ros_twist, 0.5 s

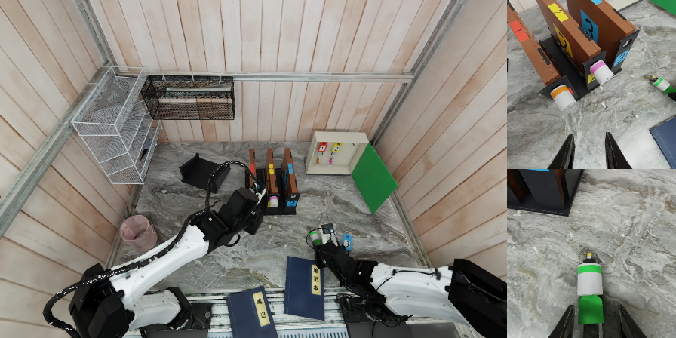R 210 -179 30, 76 11 -64, 16 -99 2, 40. L 263 63 192, 59 -41 -70, -57 -82 0, 28. Camera -106 90 878, 62 -3 -78, -4 -100 1

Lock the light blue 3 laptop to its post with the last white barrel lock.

right_twist: {linear: {x: 0.009, y: 0.001, z: -0.017}, angular: {x: 0.00, y: -0.01, z: 0.01}}
right_gripper: {position: 0.040}
left_twist: {linear: {x: 0.000, y: 0.000, z: 0.000}, angular: {x: 0.00, y: 0.00, z: 0.00}}
left_gripper: {position: 0.028}
